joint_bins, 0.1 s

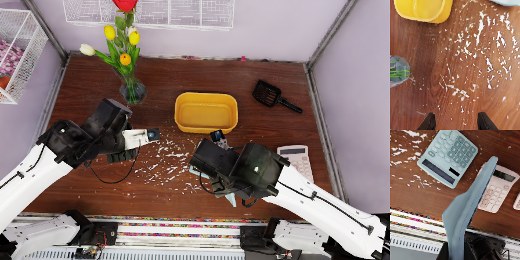R joints 61 77 85 -93 15 40, 138 -130 235, 25 -2 -97, 32 -94 10, 15. L joints -36 71 71 -64 -5 45, 243 144 207, 39 -20 -90, -91 -21 -35, 44. Camera -19 -35 840, 44 -1 -90, 2 -100 2

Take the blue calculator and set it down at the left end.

115 132 134 127 118 128 0 125 128 128 129 127 123 127
